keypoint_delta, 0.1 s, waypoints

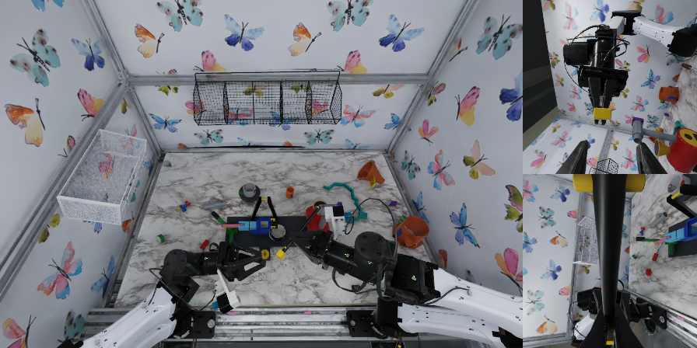R 81 560 255, -83 23 51, 30 95 5, 8. L -9 598 214, 98 -21 -1, 21 97 -9, 46. Camera 881, 0 77 63, 100 0 0

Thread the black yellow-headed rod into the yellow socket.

R500509499503506502496490498 L499491501501505500499496499
